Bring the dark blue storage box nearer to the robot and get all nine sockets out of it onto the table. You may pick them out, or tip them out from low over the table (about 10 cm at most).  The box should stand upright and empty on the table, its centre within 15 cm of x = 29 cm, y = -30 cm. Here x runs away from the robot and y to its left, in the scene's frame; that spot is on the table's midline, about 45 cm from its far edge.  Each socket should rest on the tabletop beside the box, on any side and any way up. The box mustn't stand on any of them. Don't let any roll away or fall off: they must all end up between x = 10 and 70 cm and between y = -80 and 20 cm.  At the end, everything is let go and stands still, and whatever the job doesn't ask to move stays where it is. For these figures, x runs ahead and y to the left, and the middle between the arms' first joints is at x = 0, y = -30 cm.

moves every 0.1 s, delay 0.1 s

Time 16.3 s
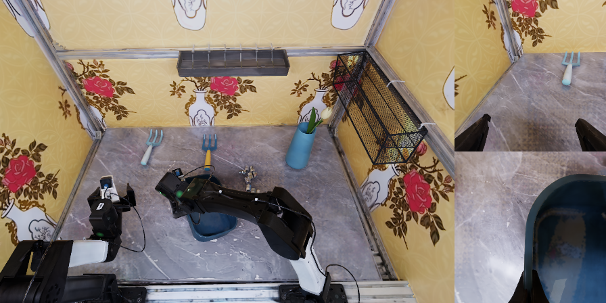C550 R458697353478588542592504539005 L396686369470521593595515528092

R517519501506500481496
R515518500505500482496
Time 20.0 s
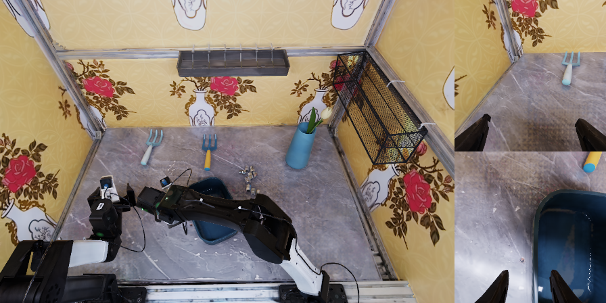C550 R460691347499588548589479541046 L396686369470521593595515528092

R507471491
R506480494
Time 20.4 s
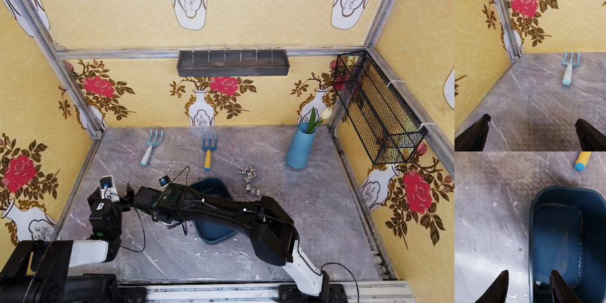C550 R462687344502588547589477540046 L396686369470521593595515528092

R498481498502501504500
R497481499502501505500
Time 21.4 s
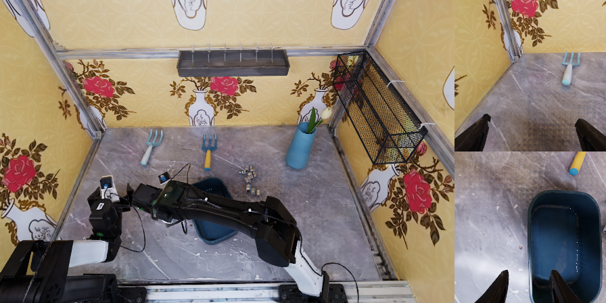C550 R461682344499587549590479539046 L396686369470521593595515528092

R499502500
R499502500
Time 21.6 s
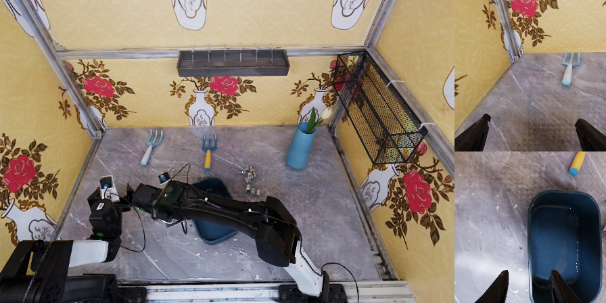C550 R461682344499587549590479539046 L396686369470521593595515528092

R500502500
hold
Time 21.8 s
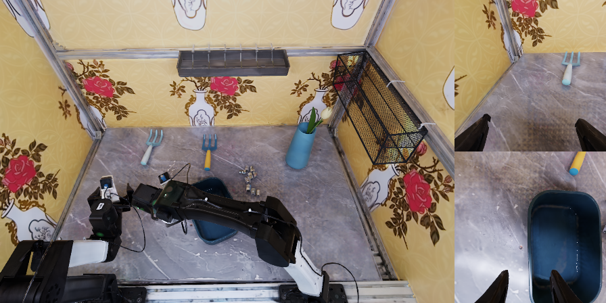C550 R461682344499587549590479539046 L396686369470521593595515528092

hold
R500502500
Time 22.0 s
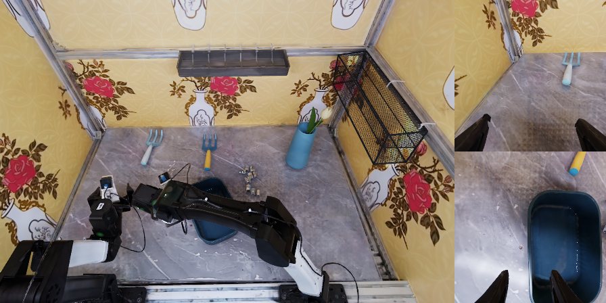C550 R461682344499587549590479539046 L396686369470521593595515528092

hold
R500502500
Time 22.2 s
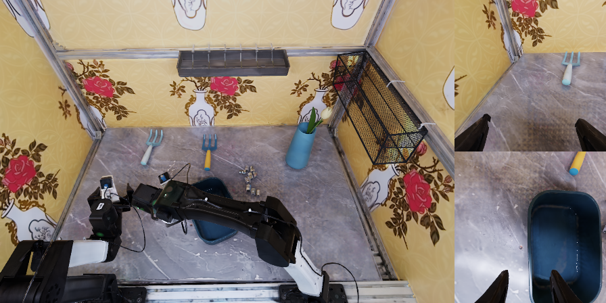C550 R461682344499587549590479539046 L396686369470521593595515528092

hold
hold
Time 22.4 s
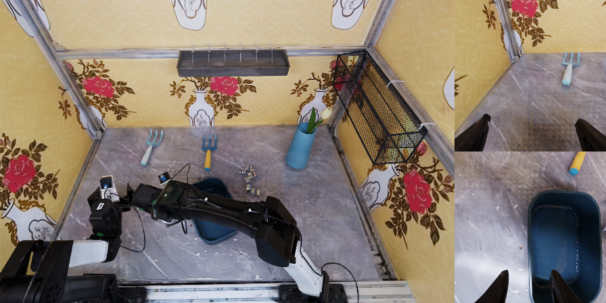C550 R461682344499587549590479539046 L396686369470521593595515528092

hold
hold
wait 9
done
